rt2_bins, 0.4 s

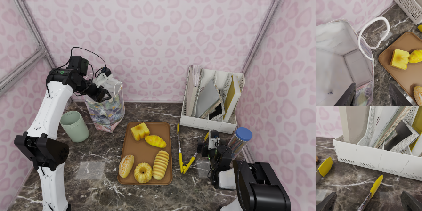R 375 -322 97, 97 1 -25, 3 -100 7, 93. L 493 200 295, 50 -38 -77, -66 -75 -6, 51. Camera -91 -45 810, 71 -1 -71, 0 -100 2

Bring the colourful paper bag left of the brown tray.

0 128 128 128 128 128 128 0 128 128 128 128 128 128 118
